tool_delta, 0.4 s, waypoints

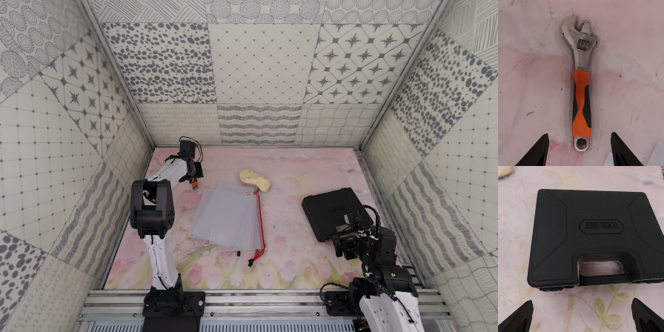R 358 774 312, -7 68 73, 98 -9 18, 93. L -262 808 615, -14 88 46, 96 0 29, 60. Camera 881, 0 77 64, 100 0 0

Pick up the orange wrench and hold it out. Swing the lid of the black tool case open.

R500474500517501498501 L500499500500501500501
